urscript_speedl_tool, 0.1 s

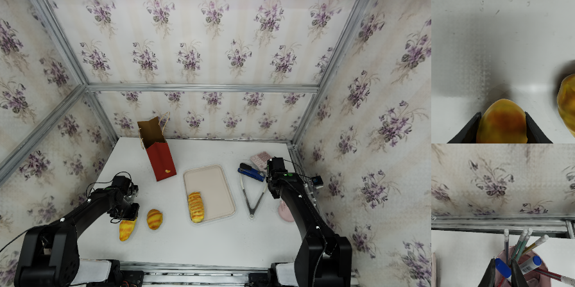R 364 682 373, 79 57 20, 9 21 -97, 17. L -372 838 331, -1 99 11, 100 2 -9, 41. Camera 873, 1 73 68, 100 -1 0

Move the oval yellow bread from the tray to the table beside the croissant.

speedl(in_tool([-0.001, 0.000, -0.003, 0.00, 0.00, 0.00]), a=5) # right
rq_move(211) # right
speedl(in_tool([0.000, 0.000, 0.000, 0.01, 0.01, 0.02]), a=5) # left
rq_move(160) # left
